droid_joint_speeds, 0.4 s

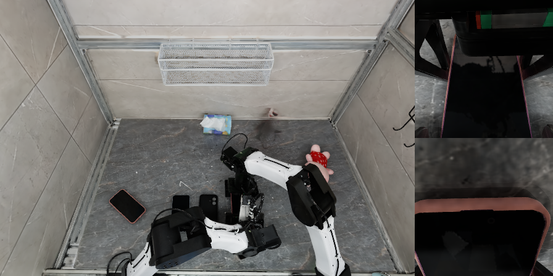R joints 38 126 95 -64 -3 38, 309 -57 14, -10 -2 -99, -1 -100 2, 74. L joints -75 120 68 -18 -52 -64, 240 -58 27, 82 2 -58, 1 -100 -2, 90. Camera -108 68 899, 63 1 -77, 1 -100 0

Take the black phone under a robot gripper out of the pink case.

[0.00, 0.00, 0.00, 0.00, 0.00, 0.00, 0.38, 0.00, 0.00, 0.00, 0.00, 0.00, 0.00, 0.04]
